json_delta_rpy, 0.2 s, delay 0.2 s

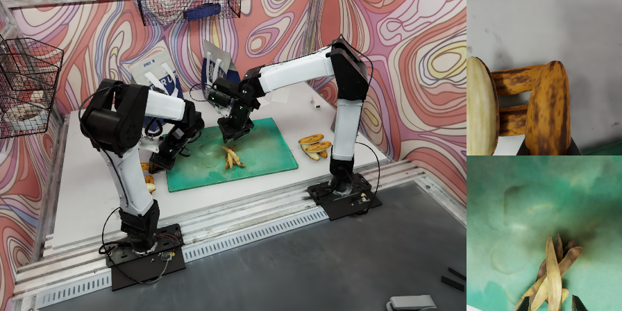R 243 -20 99, 31 14 -94, 22 -97 -8, 33. L 222 243 70, 22 57 -79, 94 -34 2, 24. Camera -475 210 709, 70 -23 -67, -32 -95 -1

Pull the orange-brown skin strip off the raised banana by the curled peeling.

{"right": {"position": {"x": 7.5, "y": 5.4, "z": 10.9}, "rotation": {"roll": 3.1, "pitch": 7.6, "yaw": -1.9}}, "left": {"position": {"x": -0.1, "y": -16.6, "z": 1.0}, "rotation": {"roll": 3.4, "pitch": -0.7, "yaw": -7.3}, "grip": 0.24}}
